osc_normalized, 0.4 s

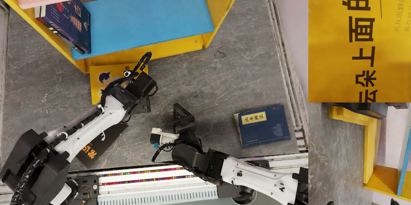R 228 -92 85, 91 19 -37, 37 6 93, 58. L 280 61 18, 16 1 -99, 1 -100 -1, 80. Camera 142 -7 756, 18 -1 -98, -9 -100 0

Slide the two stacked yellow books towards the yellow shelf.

[0.000, 0.000, 0.000, 0.000, 0.000, 0.000, -0.26, 0.039, -0.062, -0.002, 0.003, 0.002, 0.078, -0.72]
